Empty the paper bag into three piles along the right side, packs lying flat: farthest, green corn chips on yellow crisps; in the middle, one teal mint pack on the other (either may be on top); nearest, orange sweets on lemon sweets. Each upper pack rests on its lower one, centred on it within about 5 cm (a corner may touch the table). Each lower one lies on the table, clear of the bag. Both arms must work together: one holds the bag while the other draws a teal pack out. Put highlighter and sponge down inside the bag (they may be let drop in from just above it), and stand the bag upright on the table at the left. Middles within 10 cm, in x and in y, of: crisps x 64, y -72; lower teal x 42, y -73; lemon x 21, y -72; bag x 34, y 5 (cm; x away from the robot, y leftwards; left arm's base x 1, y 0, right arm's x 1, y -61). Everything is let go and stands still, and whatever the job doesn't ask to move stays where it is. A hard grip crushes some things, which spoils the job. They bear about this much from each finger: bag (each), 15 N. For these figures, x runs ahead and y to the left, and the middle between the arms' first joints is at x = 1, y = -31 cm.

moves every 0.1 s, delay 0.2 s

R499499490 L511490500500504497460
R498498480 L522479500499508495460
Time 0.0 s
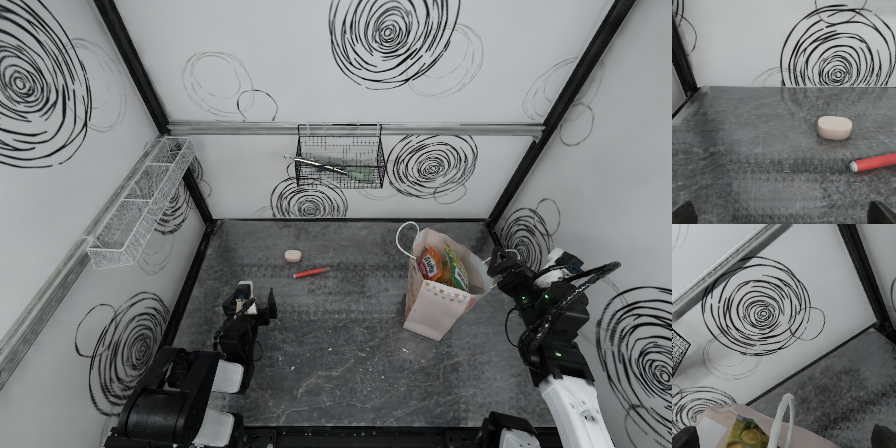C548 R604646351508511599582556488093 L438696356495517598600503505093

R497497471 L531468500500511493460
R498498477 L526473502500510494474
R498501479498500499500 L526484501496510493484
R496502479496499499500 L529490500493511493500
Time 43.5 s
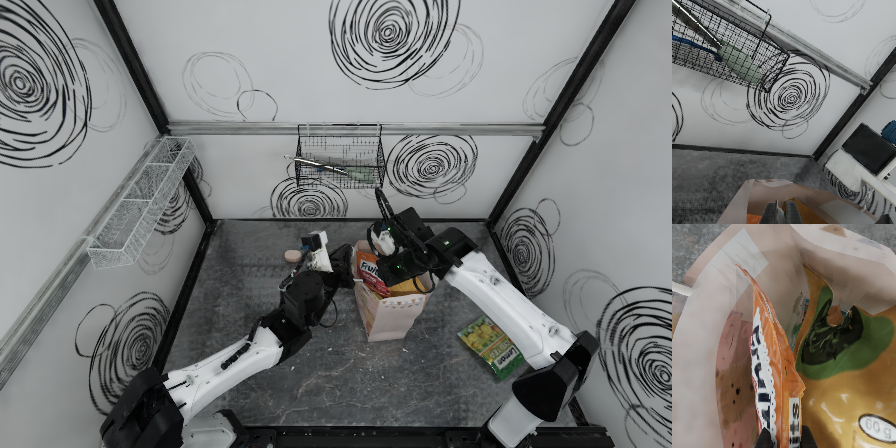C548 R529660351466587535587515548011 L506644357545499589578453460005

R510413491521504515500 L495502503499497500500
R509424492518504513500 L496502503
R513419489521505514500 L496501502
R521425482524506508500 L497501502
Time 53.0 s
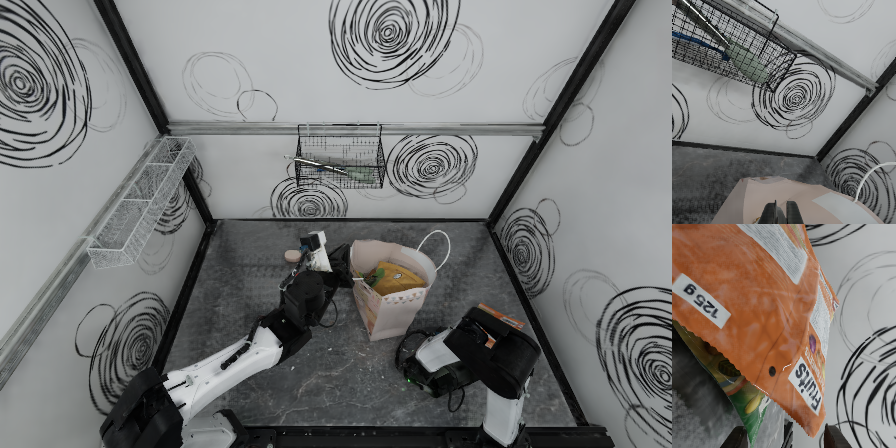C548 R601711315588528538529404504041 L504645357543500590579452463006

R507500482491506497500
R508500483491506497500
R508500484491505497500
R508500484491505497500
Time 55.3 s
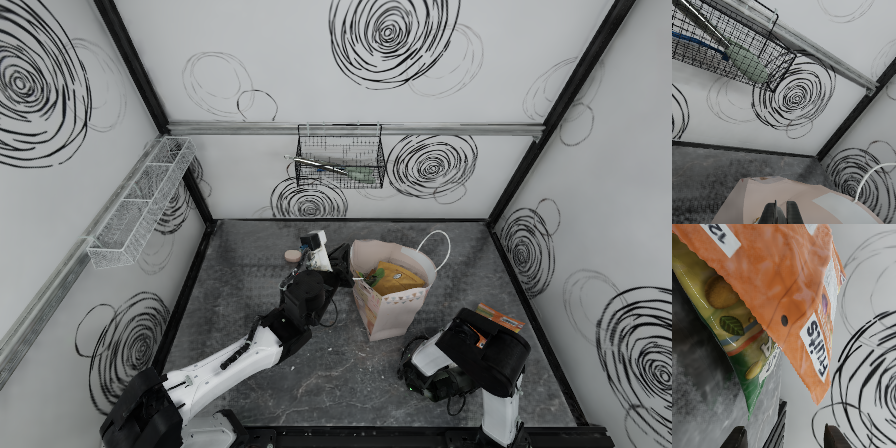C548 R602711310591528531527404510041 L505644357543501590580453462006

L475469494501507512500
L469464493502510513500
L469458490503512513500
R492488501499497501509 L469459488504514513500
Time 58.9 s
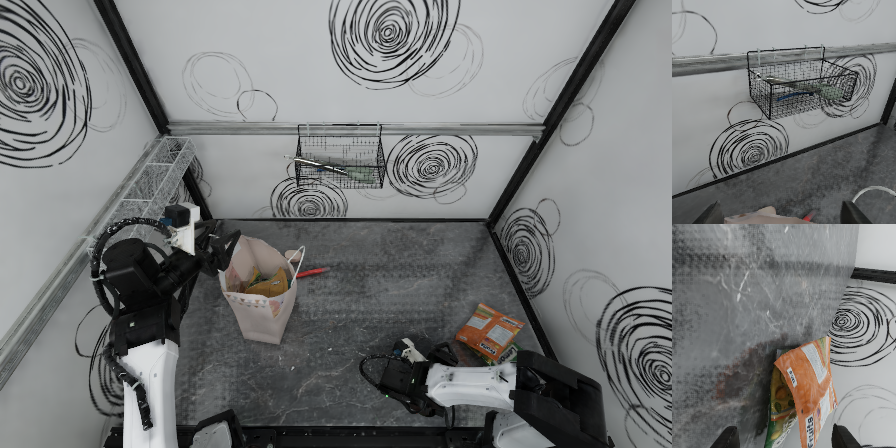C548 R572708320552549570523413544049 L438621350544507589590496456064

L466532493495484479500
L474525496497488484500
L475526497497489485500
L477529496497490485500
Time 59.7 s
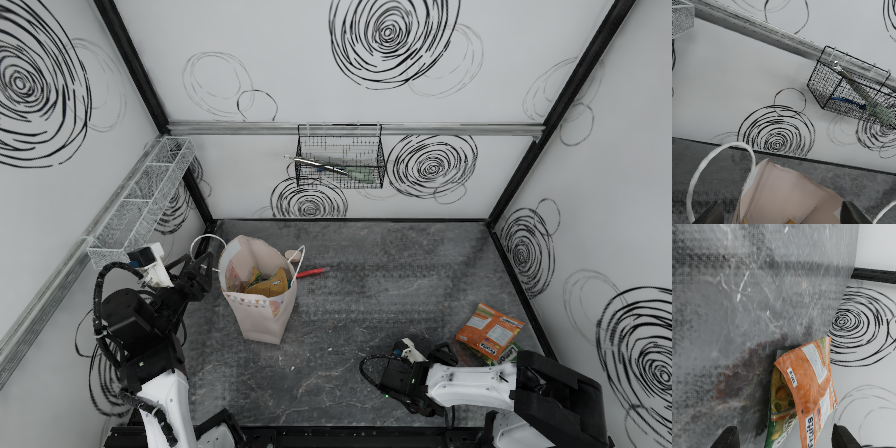C548 R572708320552549570523413544049 L421639344519504598592463484064

L489519498498495492500
L490517498498495494500
L492516499498496494500
L493515499498497495500
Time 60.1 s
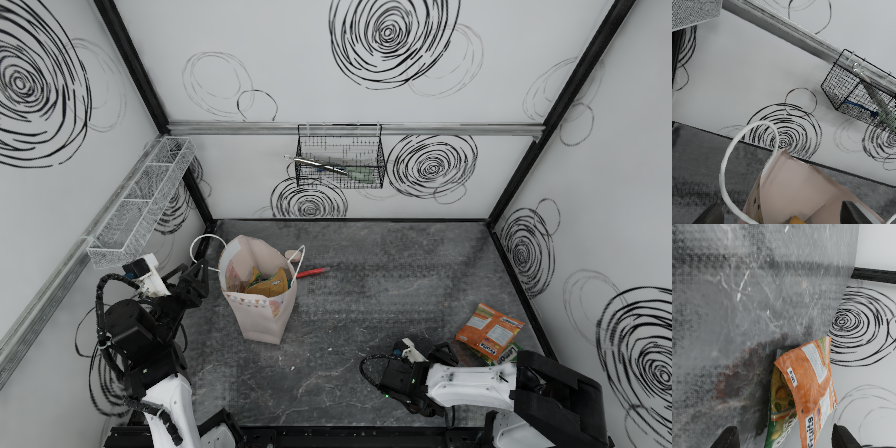C548 R572708320552549570523413544049 L417644343513504599589456490064

L493515499498497495500
L493515499497497495500
L494516499497497495500
L495513499497497496500
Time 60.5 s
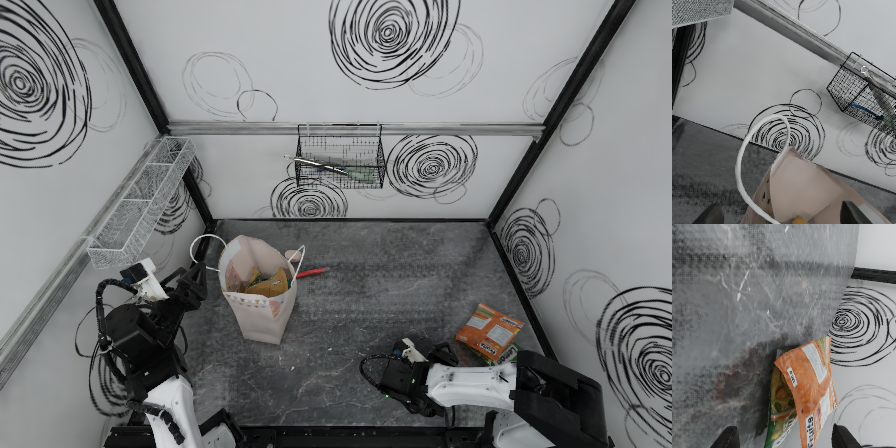C548 R572708320552549570523413544049 L416646343511504599588453493064

L496512500498498497500
L497510500498498498500
L497510501498499498500
L498510501498499498500
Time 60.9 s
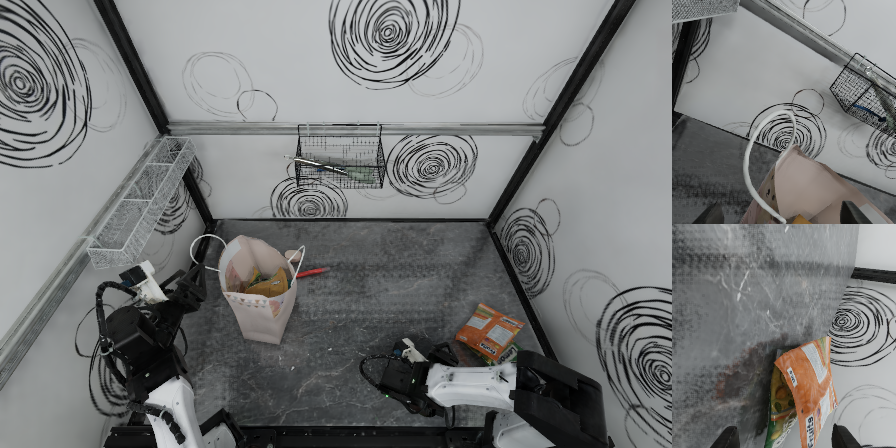C548 R572708320552549570523413544049 L415648342510505599587451494064

L498509501498499498500
L498509501498499498500
L498506501
L498504501
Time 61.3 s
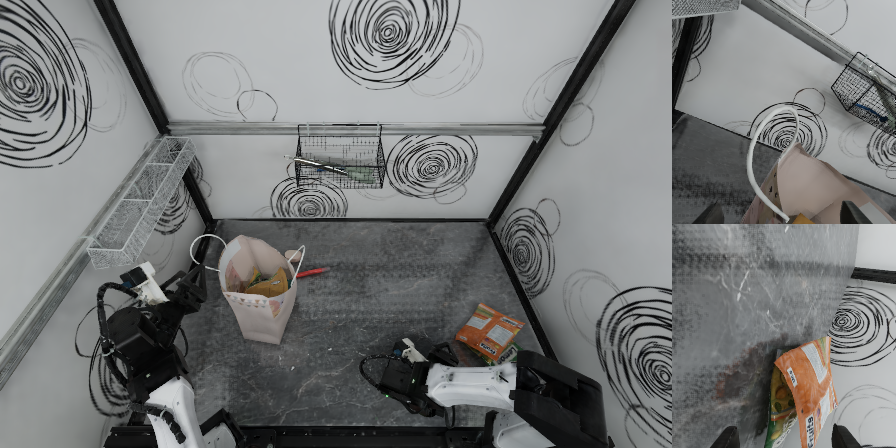C548 R572708320552549570523413544049 L415649342510505599587451494064

L499503500
hold
hold
hold
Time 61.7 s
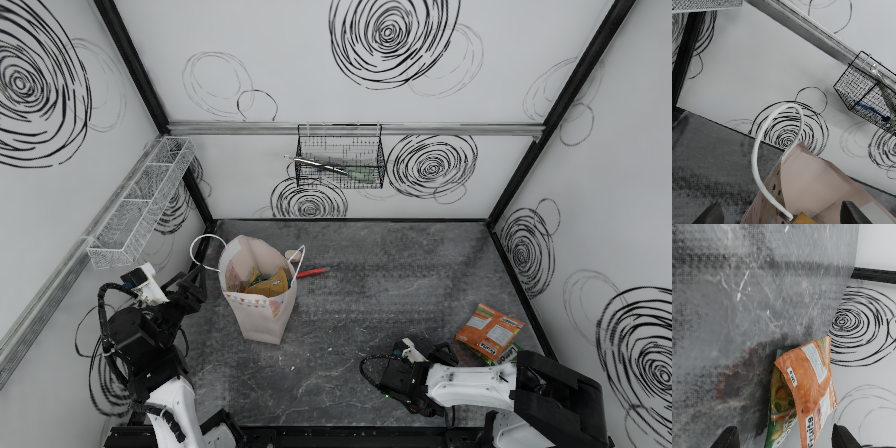C548 R572708320552549570523413544049 L415650342509506599586450495064

hold
L499497512501502500500
L498493523503503500500
L498488533506505500500
L498481537508506501500
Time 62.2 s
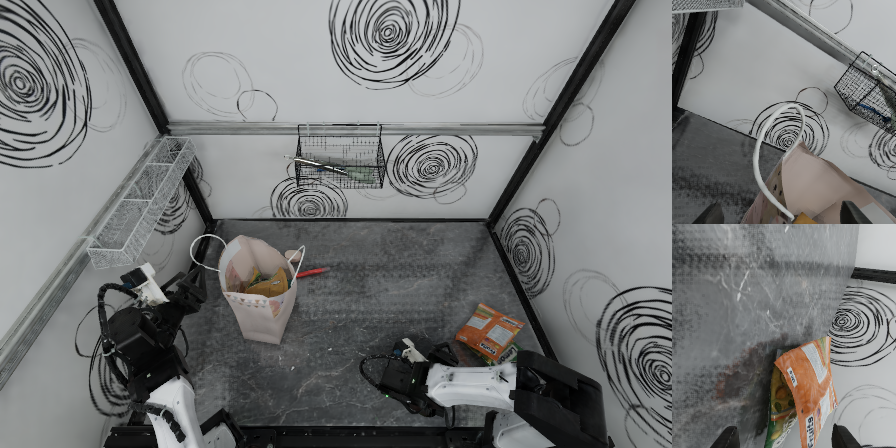C548 R572708320552549570523413544049 L414650343509506599586449495064

L500473535510506503500
L503466532511507505500
L506468531510508505495
L507476530508509504495
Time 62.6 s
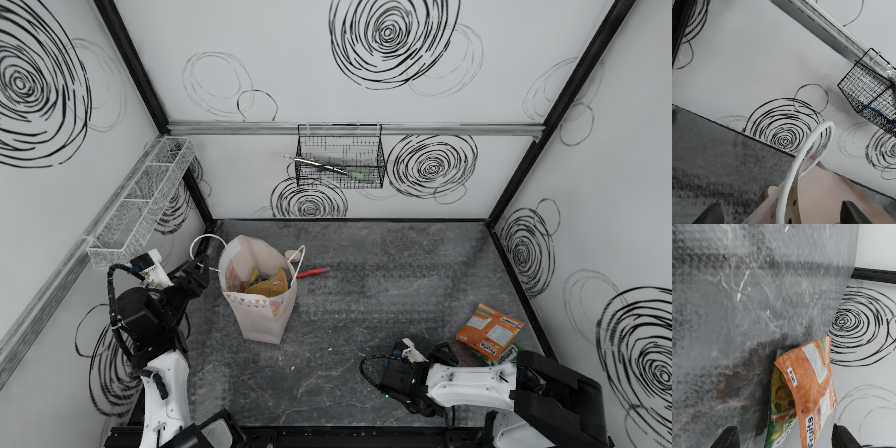C548 R572708320552549570523413544049 L413653355515506599583445491064

L510482529506510503494
L512484527505511503494
L512483518505509503494
L510483509505506503494
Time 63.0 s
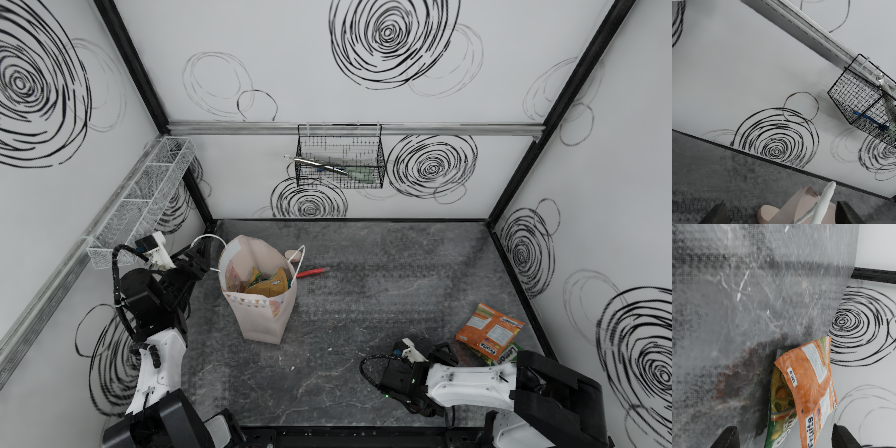C548 R572708320552549570523413544049 L413651365521503598583447483057

L507484503505504503494
L506486502504503503494
L506487502504503502494
L505488503503503502494
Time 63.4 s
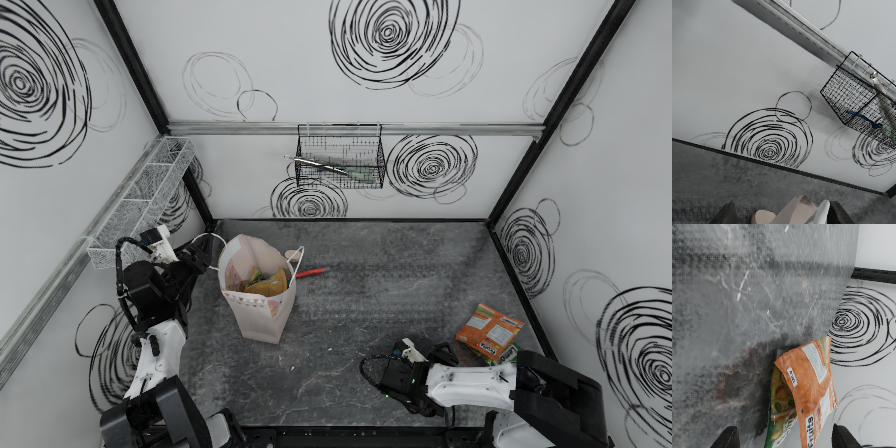C548 R572708320552549570523413544049 L414650368525502597583448479049

L504489502503502502494
L503494502502502501494
L502499501500501500495
L501502500
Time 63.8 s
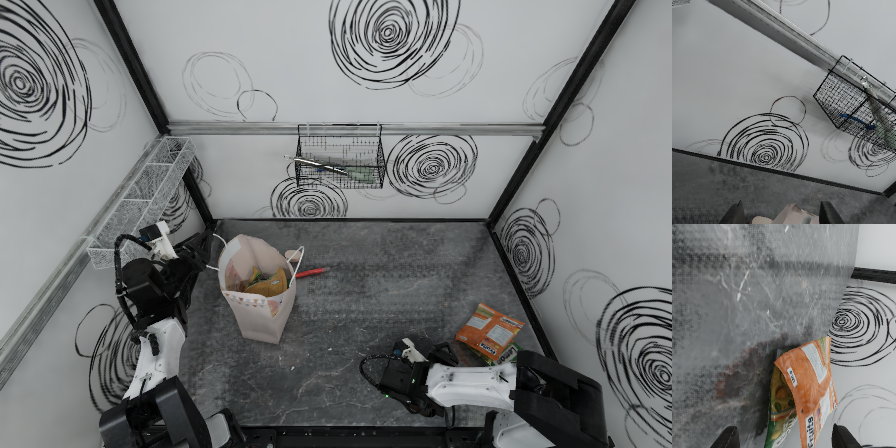C548 R572708320552549570523413544049 L415646368527499596583450476040

hold
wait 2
L499501500500500500495
L500501500499500500495
L499501500500500500494
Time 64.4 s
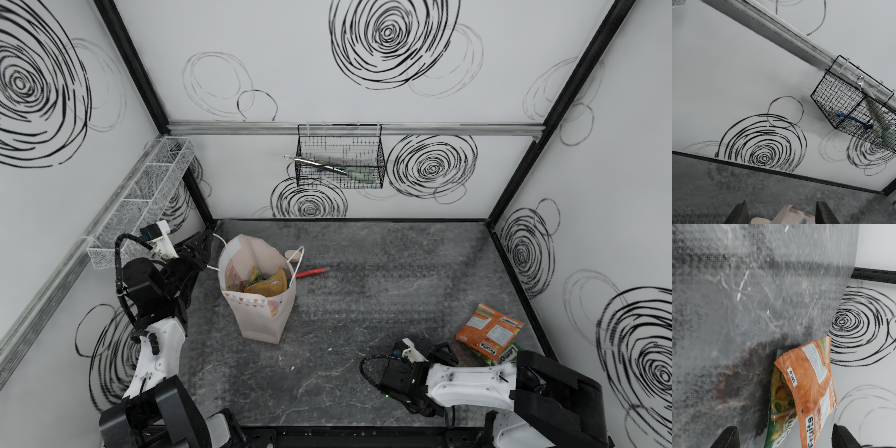C548 R572708320552549570523413544049 L416646368528499596583450475036

L499501500500500500495
hold
hold
hold
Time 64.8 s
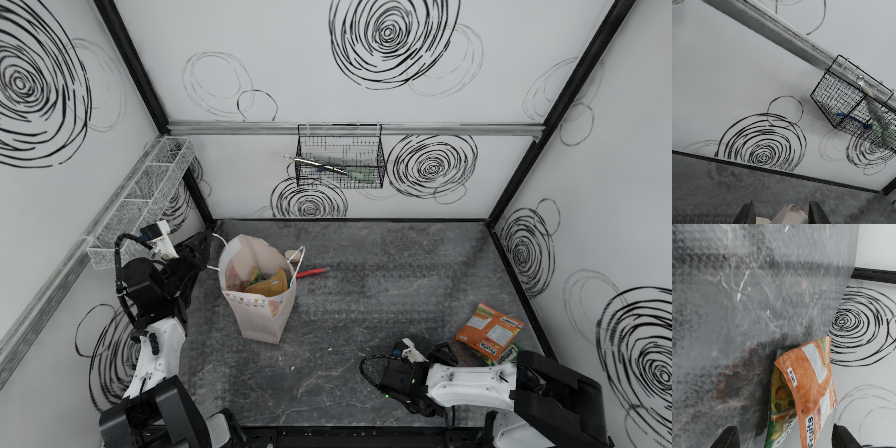C548 R572708320552549570523413544049 L416646368528499596583450475029

hold
L499501498500500500495
L499501495500500500495
L499502491499499500494
L498502487499499500494
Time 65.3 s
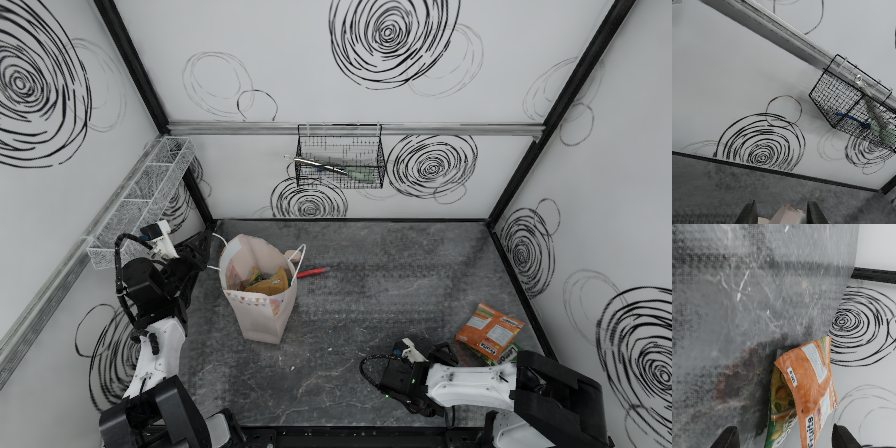C548 R572708320552549570523413544049 L416646368529499596583450474026

L498502484499498500494
L497504483499498499494
L497504483499497499494
L496504483499497499494
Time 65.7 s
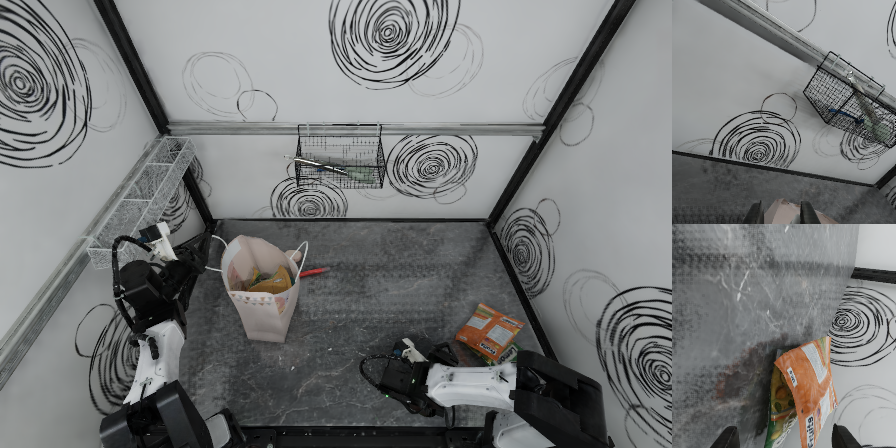C548 R572708320552549570523413544049 L417646366531499595582451472020

L495504487499497499494
L496505488498497499495
L497505489498497499495
L496505488498496498500
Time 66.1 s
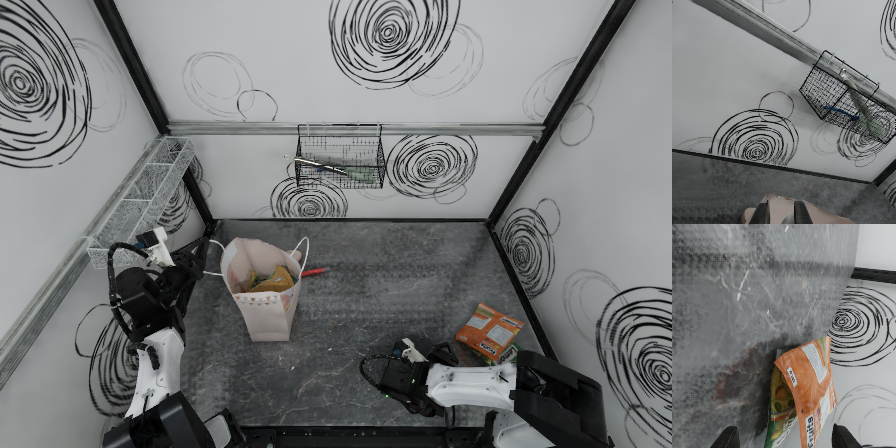C548 R572708319552549570523413544049 L417645362532498595582451471012

L496506489498496498500
L495506489498496498500
L495506491498496498495
L495506492498496498495
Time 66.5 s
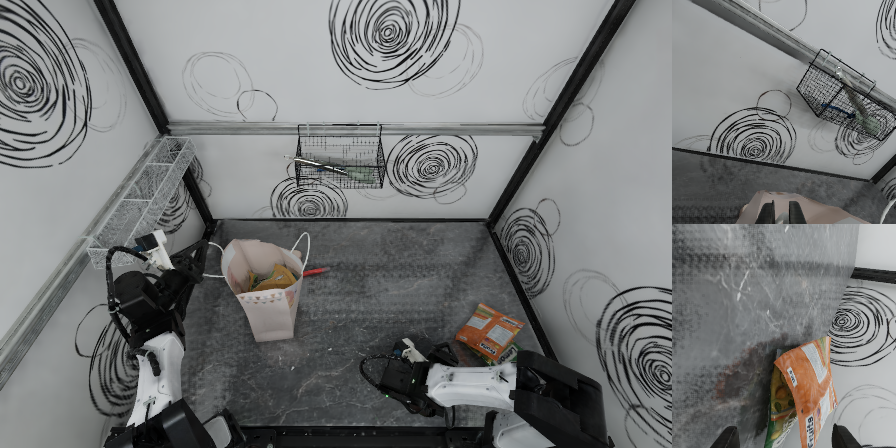C548 R572708319552549570523413544049 L418645359532498595582452471008

L494507494497496498500
L494507495497496498500
L494507495497496497500
L495508496497496497507
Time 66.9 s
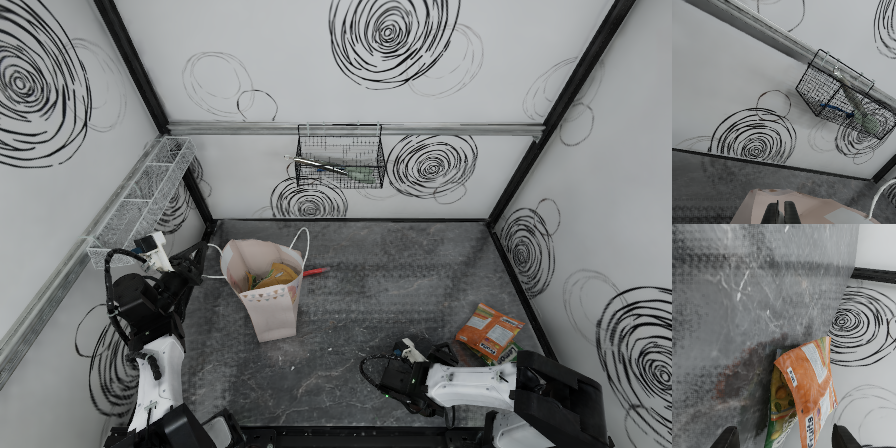C548 R572708319552549570523413544049 L418644358532497595583453471004

L495507497497497497500
L496507499497498497500
L496507500497498497500
L497506500498499498500
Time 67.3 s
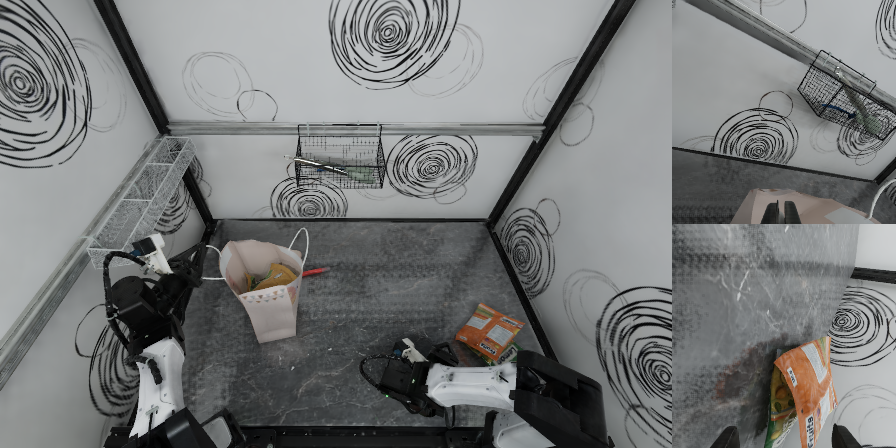C548 R572708319552549570523413544049 L417644357531497595584453472004

L498506501498499498500
L499506501498499498500
L499506501
L500506501
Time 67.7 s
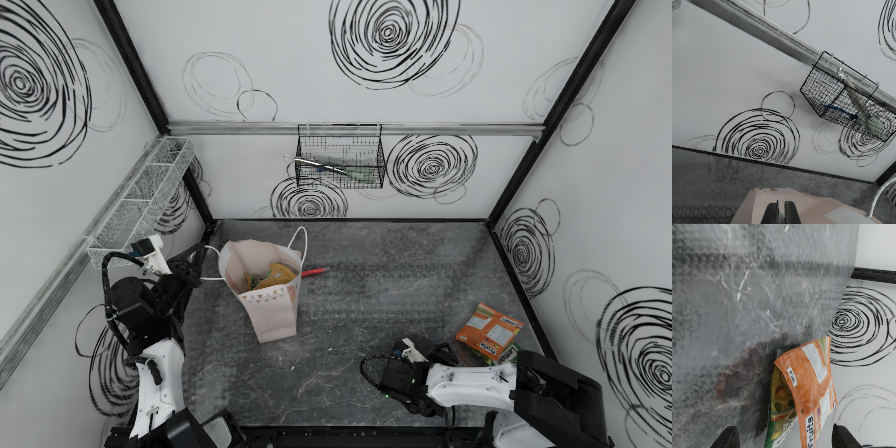C548 R572708319552549570523413544049 L417645357529498596584452473004

L500505501
L500505501
L501505501
L501505501
L501505501
L501505501
L501505501
L500505501
L500504501
L500504501
L500504501
L500503501
L500503501
L500503501
L500503501
L500502500
hold
L511491501499501504500
L523482502499501508500
L520483501499501508500
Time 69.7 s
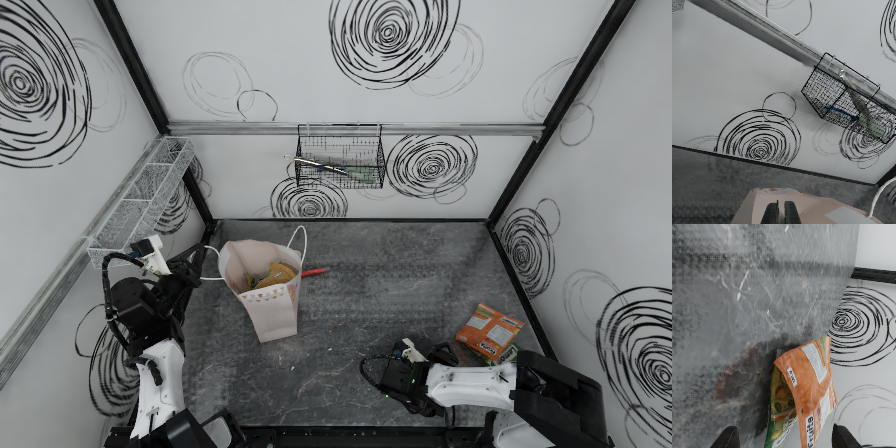C548 R572708319552549570523413544049 L417645357529498596584452474004

L523477501500502510500
L527471502501505514500
L533464505502508517500
L534462505503510519500
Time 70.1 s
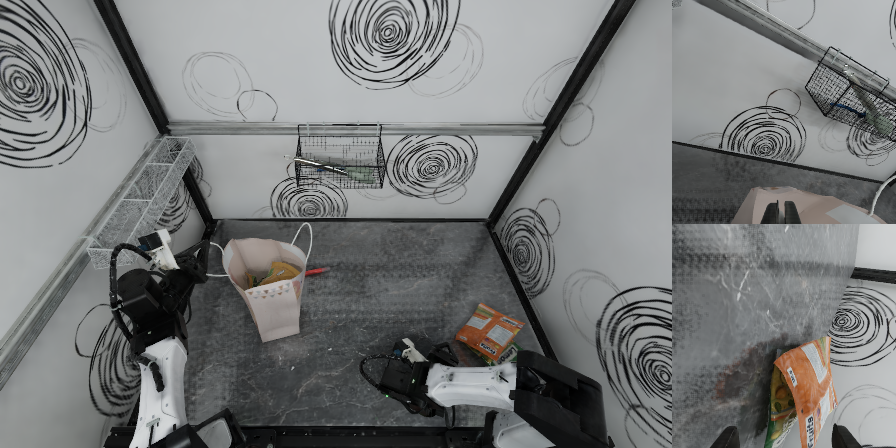C548 R572708319552549570523413544049 L421643359526503596587455478004

L529462505504511519500
L526461505506512519500
L522462503508513519500
L520462501510514519500
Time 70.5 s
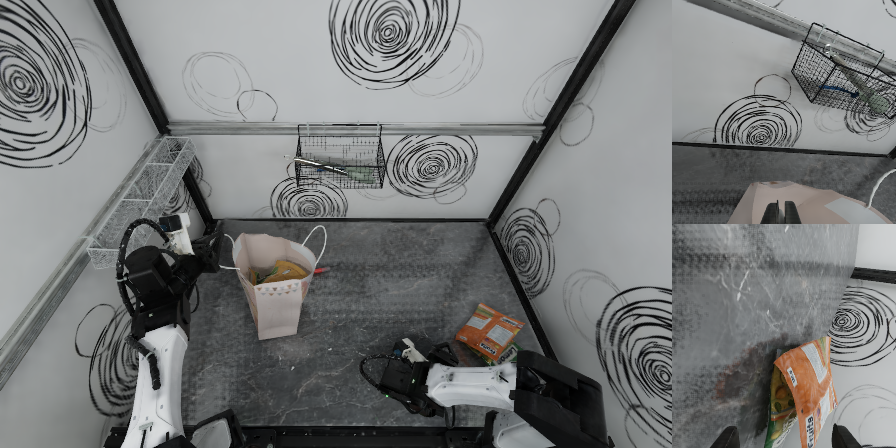C548 R572708319552549570523413544049 L429639362534513593590465473004

L519462500511515519500
L519462499513516519500
L519463497514517519500
L518463495515518518500
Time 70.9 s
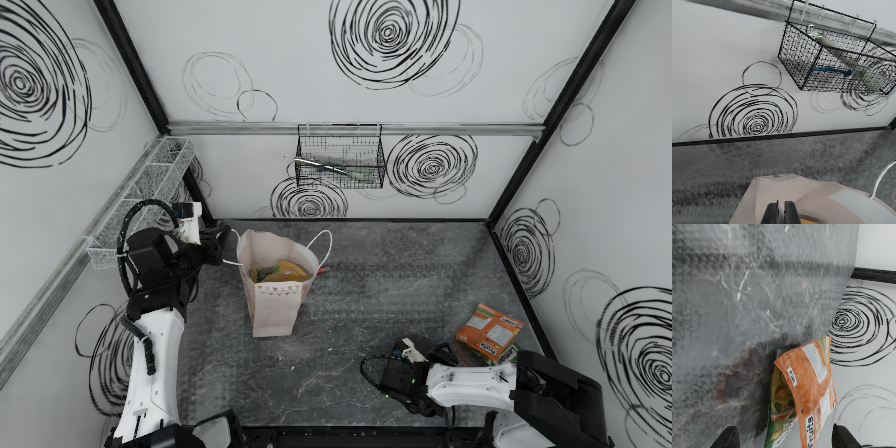C548 R572708319552549570523413544049 L433637365541521589590475464004

L518465493517518519500
L518467491518519519500
R485499504499492502500 L518470489519519519500
R471497508498484504500 L519472487519520519500
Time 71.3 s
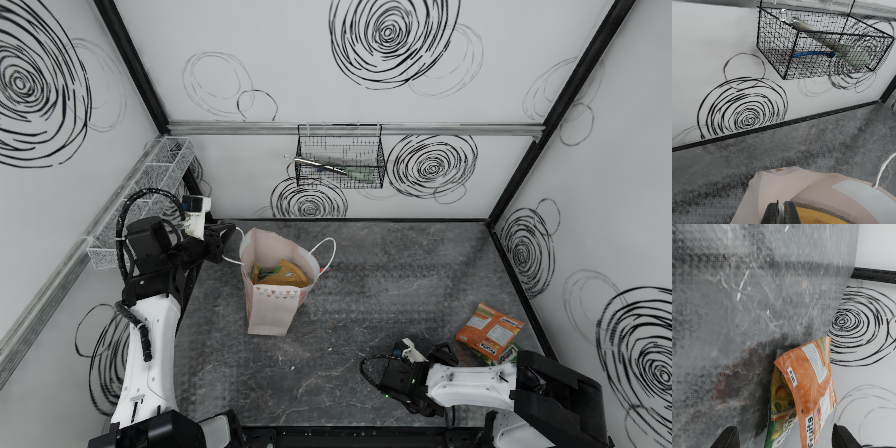C548 R572708319552549570523413544049 L436636365549527583587484453004

R459496511497478506500 L523475483518520519500
R451497512496474506500 L526479481518520520500
R447499511495472505500 L534485478518518520500
R446501510495470505500 L542491476518516521500
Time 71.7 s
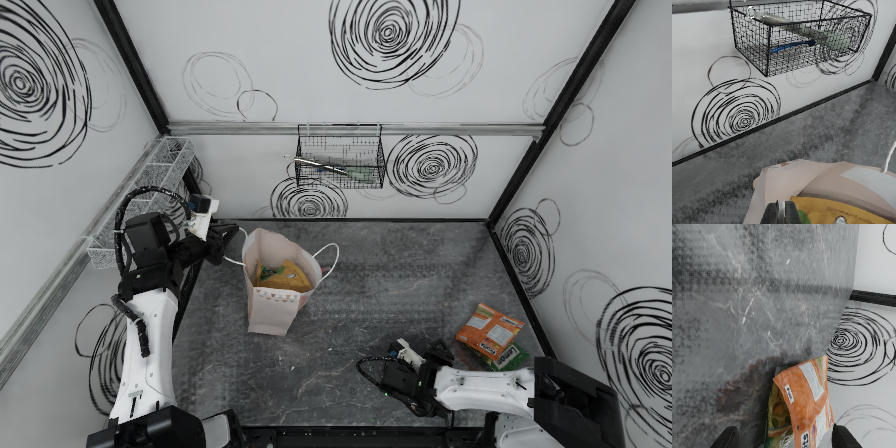C548 R566706321541551575520414547049 L439635364556529578582497443004

R445500509496469505500 L546497472517514522500
R444498509497469506500 L545506474514511522500
R454497507498476506500 L528511485510507517507
R455496507499476506500 L524519490507503516500
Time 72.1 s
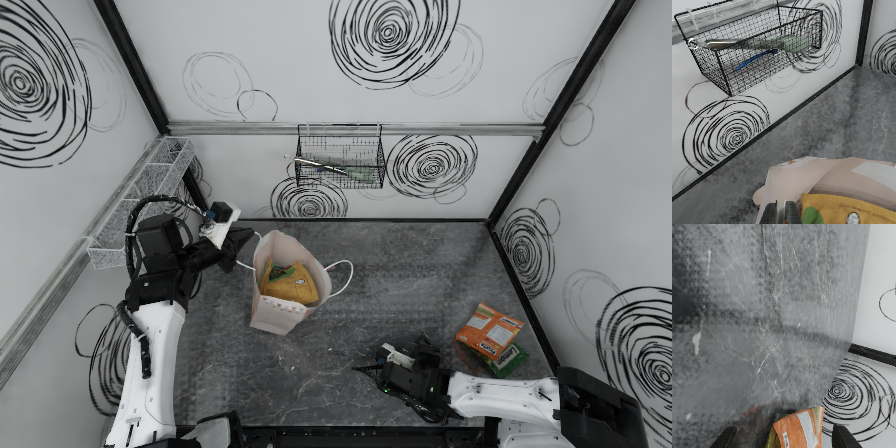C548 R553707324517557580508418556049 L453631356563527573570521432005

R454494507500475507500 L525524490506501517500
R461494505501479507500 L519524492503500514500
R459491506503478508500 L522529489501500515507
R456489507504475509500 L523536490499498515500
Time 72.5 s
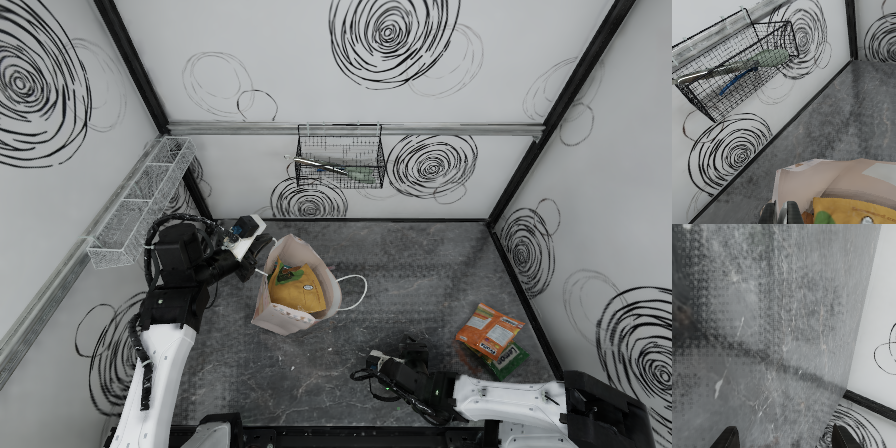C548 R545708324502559581498419559049 L462630351563525574565536433006

R463489506503480508500 L516535492497497514500
R459485506505478509500 L517541490496497515500
R454483506506475510500 L517548491495496516500
R462484505505479510500 L511547493494495515500
